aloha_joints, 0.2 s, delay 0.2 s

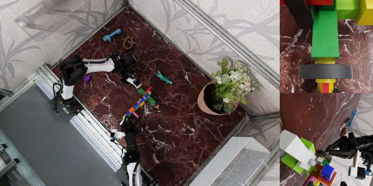R joints 53 61 13 21 -3 -109, 187 -48 98, 50 74 -45, 0 52 85, 28. L joints -17 117 73 -29 42 65, 363 77 37, 1 -71 -71, -100 -2 1, 16. Camera 179 -152 1166, 15 15 -98, 71 -70 0
[-0.291, 2.038, 1.269, -0.505, 0.732, 1.141, 0.17, 0.917, 1.063, 0.233, 0.363, -0.050, -1.895, 0.30]

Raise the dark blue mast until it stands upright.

[-0.291, 2.038, 1.269, -0.505, 0.732, 1.141, 0.00, 0.911, 1.052, 0.217, 0.397, -0.058, -1.892, 0.29]
